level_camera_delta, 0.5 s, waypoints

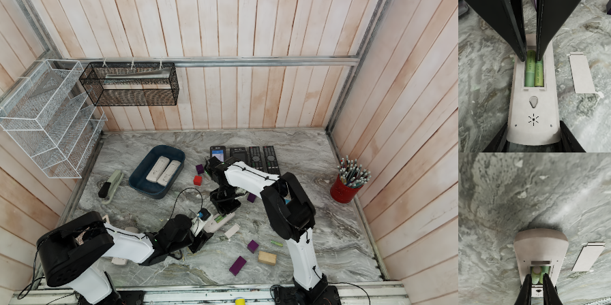R -33 852 420, -15 98 -14, 65 -1 -76, 13. L -92 877 364, 59 63 51, 65 0 -76, 48. Camera 891, -1 77 64, 100 1 0

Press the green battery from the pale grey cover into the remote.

R498491502503500503501 L500500500500500500493
